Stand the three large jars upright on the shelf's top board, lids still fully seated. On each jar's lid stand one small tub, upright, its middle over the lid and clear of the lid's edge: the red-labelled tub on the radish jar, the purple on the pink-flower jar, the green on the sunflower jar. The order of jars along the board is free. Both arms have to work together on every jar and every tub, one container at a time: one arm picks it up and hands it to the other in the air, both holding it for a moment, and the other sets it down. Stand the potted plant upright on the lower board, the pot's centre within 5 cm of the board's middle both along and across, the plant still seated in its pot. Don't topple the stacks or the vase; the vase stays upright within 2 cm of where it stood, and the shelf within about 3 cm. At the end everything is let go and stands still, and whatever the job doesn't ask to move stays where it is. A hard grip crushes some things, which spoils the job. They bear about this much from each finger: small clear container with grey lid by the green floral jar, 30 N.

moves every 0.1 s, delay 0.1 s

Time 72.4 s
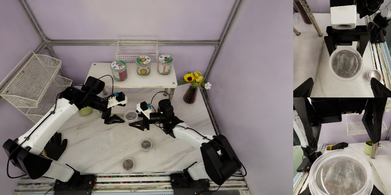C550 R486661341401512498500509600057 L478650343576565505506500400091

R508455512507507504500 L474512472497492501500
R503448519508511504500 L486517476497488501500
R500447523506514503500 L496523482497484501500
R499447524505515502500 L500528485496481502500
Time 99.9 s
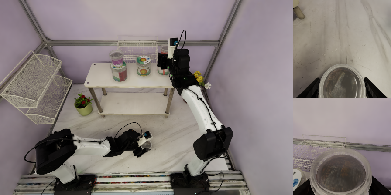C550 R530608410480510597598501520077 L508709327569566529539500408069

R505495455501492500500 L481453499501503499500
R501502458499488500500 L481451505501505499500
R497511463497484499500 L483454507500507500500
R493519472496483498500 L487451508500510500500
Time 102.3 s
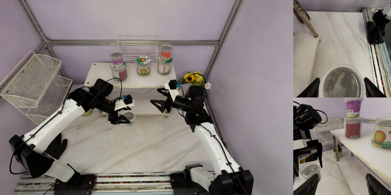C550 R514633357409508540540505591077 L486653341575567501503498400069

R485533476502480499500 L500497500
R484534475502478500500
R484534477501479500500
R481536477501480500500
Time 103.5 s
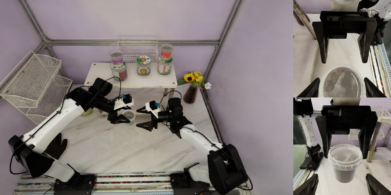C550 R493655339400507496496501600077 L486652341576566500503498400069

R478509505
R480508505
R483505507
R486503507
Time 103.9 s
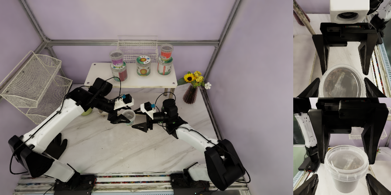C550 R488656338400508495495501600077 L486652341576565500503498400069

R487504507
R487505506
R487506505
R488506505
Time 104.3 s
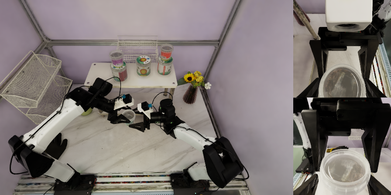C550 R485656339400508496496501600077 L486652341576565500503498400069

R491505505
R494505505
R495505505
R496505504
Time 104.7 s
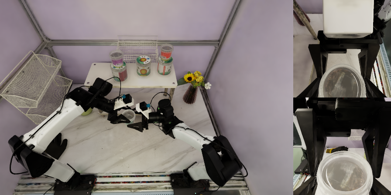C550 R483656339400507497497501600077 L486652341576565500503498400069

R496505504
R496505503
R496505503
R498504501
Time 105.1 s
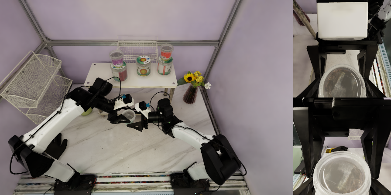C550 R482657340400508497497502600077 L486652341576565500503498400069

R499502501
hold
hold
hold
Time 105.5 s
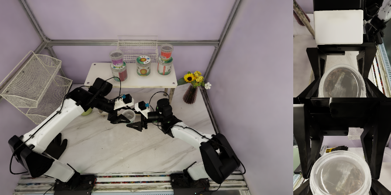C550 R482657340400508496497502600077 L486652341576565500503498400069

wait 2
R500501500499500500495
R500501500499500500495
R500501500500500500495
R500501499500500500495
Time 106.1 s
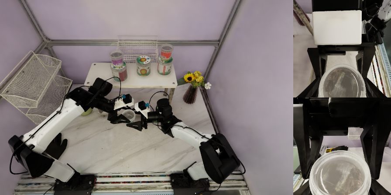C550 R482657340400508496497503600072 L486652341576566501503498400069

R500500499500500500495
R500500499500500500495
R500500499500500500495
R500500499500500500495
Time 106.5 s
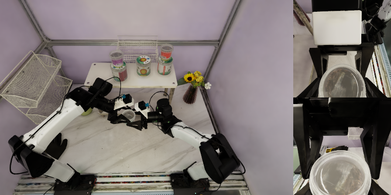C550 R482658340400508496497503600066 L486652341575566501503498400069

R500500499500500500495
R500500499500500500495
R501501500500500500495
R501500500500500500495
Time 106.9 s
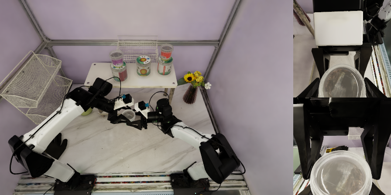C550 R482658340400508496496503600059 L486652341575566501503498400069

R501500500501500500495
R501500500500500500495
R501501500500500500508
hold
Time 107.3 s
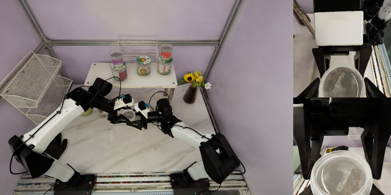C550 R482658340400508496496503600058 L486652341575566501503498400069

hold
hold
hold
L499500499500500500523
R501500500 L498500499500500500523
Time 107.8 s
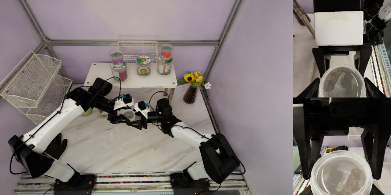C550 R482658340400508496496503600058 L486652341575566501503498400078

R508499500 L483498499500500500514
R515498501 L468495499
R521497500501501500500 L457493497
R522485505501505501500 L455497494499498499500
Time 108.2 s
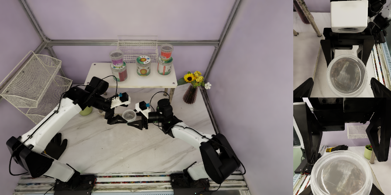C550 R484658341400509498498504600058 L480651344575566504506499400091

R519475508502509501500 L457503492498495497500
R515470511502511501500 L461509492498493497500
R513465519501515500500 L467520495496490496500
R511459526500519500500 L474525501497487495500
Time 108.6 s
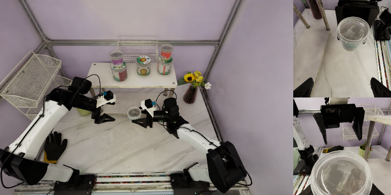C550 R490652343401508507507502600058 L464651345575564515518502402091

R509463525500518500500 L483524503497488495500
R509463525499520500500 L483521508499486494500
R510463527498521500500 L482519512500483493500
R509467524498519500500 L483519511500485494500
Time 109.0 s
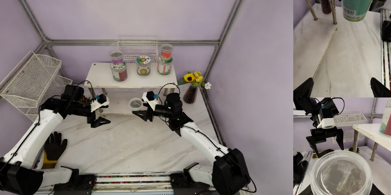C550 R491643350403509523523502597058 L457657346575562524531501405091

R510462524500520501500 L482520512500483494500
R511461525500521501500 L480521515502481494500
R509465521500518501500 L482520513501483495500
R509461521500519501500 L479521515501482495500
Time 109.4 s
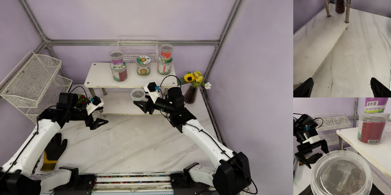C550 R494634358409509541541502591058 L451664348572557538547499412091

R510461522500520500500 L477521518503480495500
R508466519500517500500 L479521515502482496500
R509465522500519501500 L477522515502481497500
R509469526498521500500 L475520518504479497500
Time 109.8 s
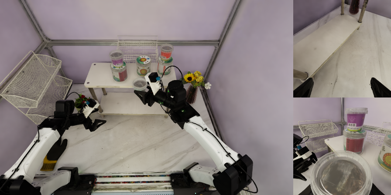C550 R496622363418508556556500583058 L445670352567554551562499421091

R507475522497517500500 L477520515503481497500
R509470523499519501500 L475522516503480497500
R511467524499521501500 L472521519504478497500
R508472520499517501500 L476519515504481498500
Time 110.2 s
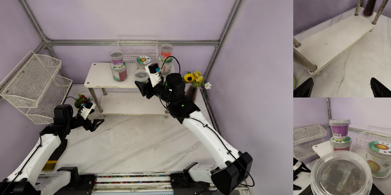C550 R498615370429509569570501572058 L438675356558550564575499434091

R510468522500519501500 L474521516504479498500
R512468524499521500500 L470520518506477497500
R509474519499516500500 L475517515505481498500
R509475520500518501500 L472519515505479498500
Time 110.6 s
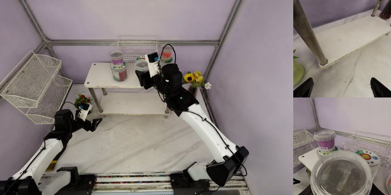C550 R499605377442509581581500559058 L431682359546547575586499449091

R511478523499520501500 L469519518507476498500
R508477530500522501500 L463528519507472498500
R508479533500523501500 L460532520506470498500
R508492537500524501500 L458525521509469499500
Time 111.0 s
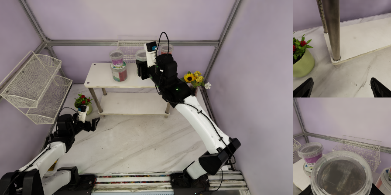C550 R500598385457509590590500543058 L423691363530544585595499468091

R506500539499524501500 L457519522511469500500
R504508538500520501500 L459515520513470500500
R503510533500516501500 L463509517513473501500
R503507526501512502500 L468504513513476501500
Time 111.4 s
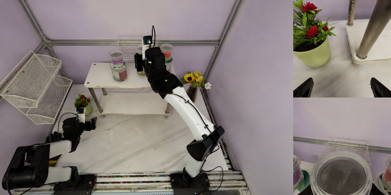C550 R500601397476512596597499524058 L412702369506542590600499494091

R504495516503508503500 L478495508511483501500
R504489512505506504500 L482495505510486501500
R504488510505504504500 L484499502507487501500
R502489511505504504500 L486507500505488500500
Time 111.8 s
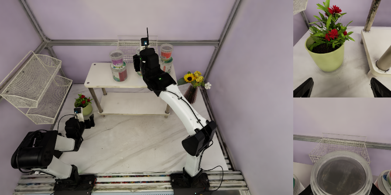C550 R500605402483514598598497517058 L406702373491534594600501510091

R500492511505503504500 L487509499503490500500
R501493512505503504500 L488506499503491500500
R502492511505503504500 L489504499503491500500
R503493511504503504500 L490505499503491500500
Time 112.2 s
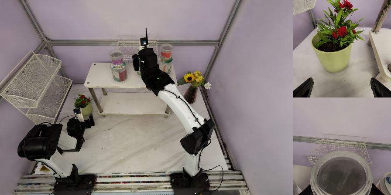C550 R499606404484513598599497516058 L403705374484532593599501517091

R502495512504503503500 L490506500503491500500
R503494510504503503500 L492504499502493500500
R503490508504503504500 L494500499502495500500
R504490506504502503500 L496498499502497501500
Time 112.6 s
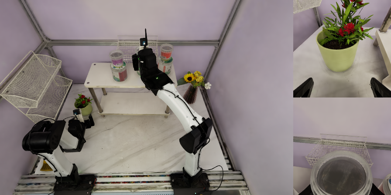C550 R499607406485513598599497515058 L400707374478531592597501523091

R503490506504502503500 L497499498502497501500
R504490505503502503500 L498500498
R503490505503502503500 L498502497
R503491504503502503500 L499504497
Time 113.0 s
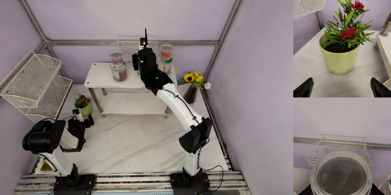C550 R499606407486512598599498514058 L400706374477529593597501524091

R502493502503501503500 L499504497
R501496501 L500503497
L500503497
L501503497
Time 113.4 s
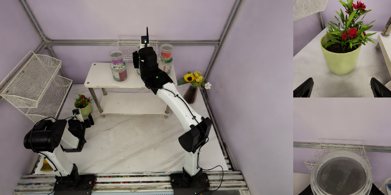C550 R500604407487509599599500513058 L399706374475528593597501526091

R500503500 L501503498
R500503500 L500502499
R500503500
R499503500
R499503500
R499503499
R500502499
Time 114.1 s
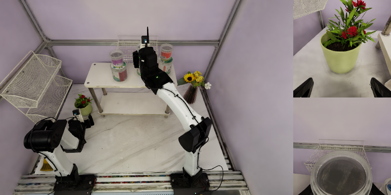C550 R500604408487509599599501513058 L400706374475528593597501526091

hold
R500498499
R500497499
R500497499
R500498499
R500497499
R500498499
R500498499
R500500499 L497504514499501499500
R500503499 L494507525499502499500
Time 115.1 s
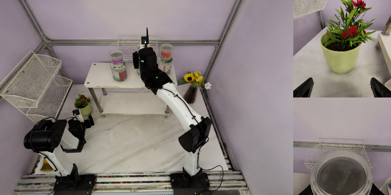C550 R500605408487509599599500513058 L400706374475529592597501526091

R500504499 L494506531
R500506498 L493503531
R501503497 L496501526
R502502496 L496501521
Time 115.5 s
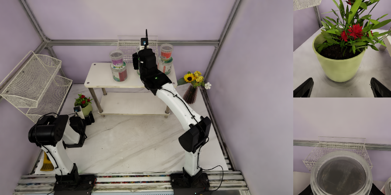C550 R499607408487510599599500513058 L398710382476531592597500525091

R502502497 L496500518
R501502497 L495499516
R501502497 L496498513
R501502497 L496498511
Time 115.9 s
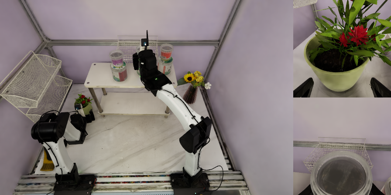C550 R499607408487508599599501513058 L397711386477531592597500525091

R501502497 L496498510
R501502497 L495498511
R501502498 L495497511
R500502499 L495497510
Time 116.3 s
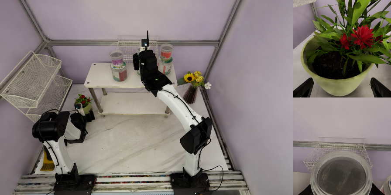C550 R500607408487508599599501513058 L396712388477531592597500525091

L496497510501500501500
L496497510
L496497510
L496497508
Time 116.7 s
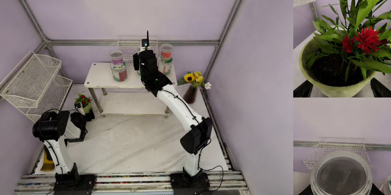C550 R500607407487508599599501513058 L396712389477531592597500525091

L496497506
L497497505
L497496505
L498496505
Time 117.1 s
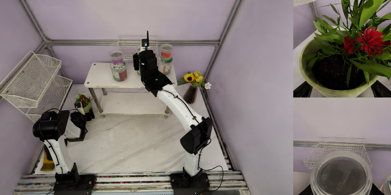C550 R500607407487508599599501513058 L395712390476531592597500525091

L499497503
hold
hold
hold
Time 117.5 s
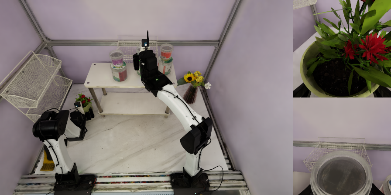C550 R500607407487508599599501513058 L394711391476530592597500525091

L500500501500499500494
L500500501501499500494
L500500501501499500494
L500500500500499500504
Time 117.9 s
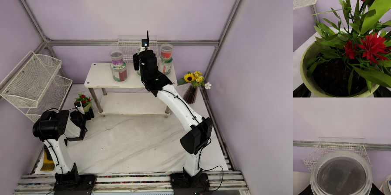C550 R500607407487508599599501513058 L394711391476530592597500525091

hold
hold
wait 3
R500501500499500499520
R500501500499500499520
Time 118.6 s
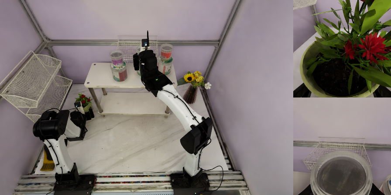C550 R500608407487509599599500513062 L394711391476530592597500525091

R500498500500500500511
R499493501
R499491501503500502500
R499491501503500502500
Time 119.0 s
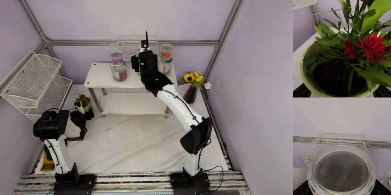C550 R500610407487512598599498513077 L394711391476530592597500525091

R500490493503499502500 L503490489
R501491485503499502500 L506480478
R503492478502498501500 L510471468500501500500
R503491479 L508471475
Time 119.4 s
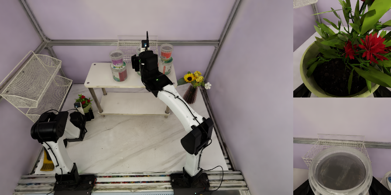C550 R501609406487512598599499513077 L395710387475533591597501526091

R502489477503498502500 L510470476504503500500
R502492476502497501500 L513475472504503500500
R503497474501497500500 L517476463503504500500
R502497480 L514477473504503500500
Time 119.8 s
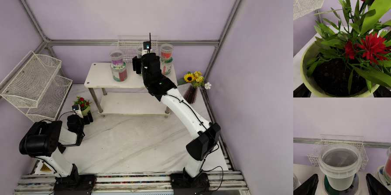C550 R502607399485510598599500515077 L398704377477535591597502524091

R503496480501496501500 L513476474504503499500
R504498479501495501500 L514479471503503499500
R505500477500494500500 L517480463502504499500
R503498481501494500500 L514484471502503499500
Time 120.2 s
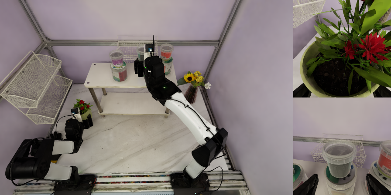C550 R504606393482510598598500518077 L403698368480534592598501521091

R504497482501494500500 L515487472501503499500
R505501482500494500500 L518491470499504499500
R508504482500494499500 L522490464498505499500
R506503485500495499500 L516492472499503499500
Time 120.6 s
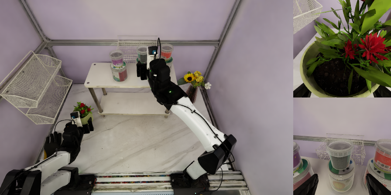C550 R506605387477509597597501523077 L409692358485532594599501516091

R509502487500495499500 L519497477497503500500
R513503488500496499500 L525502480495504500500
R517506488499496498500 L533498479495506500500
R513506490499497498500 L523489486500504499500
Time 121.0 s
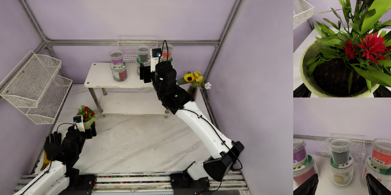C550 R509604383472508596596502528077 L419691350492535593600502508090

R512505490499496498500 L522481497503503498500
R512509490499496498500 L526479506504503498500
R514512489498496497500 L538477510505506498500
R511510491498496497500 L532476510507505496500
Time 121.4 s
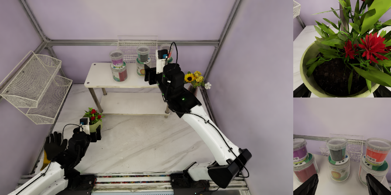C550 R513603379469507595595502531077 L428691347499539592600505499090

R511507491498496497500 L531469513510506494500
R512509491498496497500 L535465516511508492500
R515513491497496497500 L544461518512512491500
R511513492497496497500 L538463516512511491500
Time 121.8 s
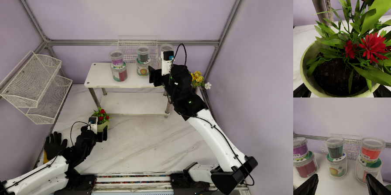C550 R519602376466507594594502534077 L439691350507541591599506489090

R510511492498496497500 L540465515511513491500
R510511491498496497500 L544465516511516491500
R513513491497496497500 L551464518511519492500
R514512490497496498500 L553465522511520491500
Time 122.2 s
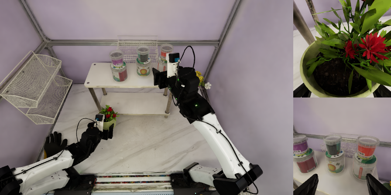C550 R522602374464507593593502536077 L448690352516541590598505480090

R514511489498495498500 L552465526511519491500
R512512489498495498500 L551465528511518491500
R511513490497495497500 L547467534511515491500
R511513490497495497500 L541468539511511491500
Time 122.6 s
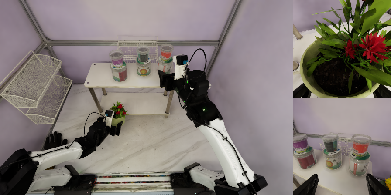C550 R528602371462506592592503538077 L461689359531541586593504465090

R509513492497495497500 L533470538511508492500
R510514491497495497500 L529472539511506492500
R509514491497495498500 L528472541511505492500
R508514492496495498500 L525473539510504492500
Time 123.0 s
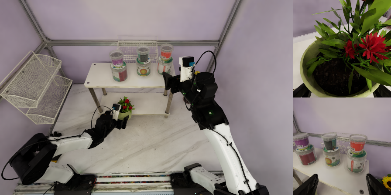C550 R533602368459506591591502541077 L469689370535540585592503460090

R508513492496495498500 L525475541510503493500
R508513493497495498500 L525475542510503493500
R507513493497496498500 L524477540509503494500
R507513493497495498500 L523480540509503494500
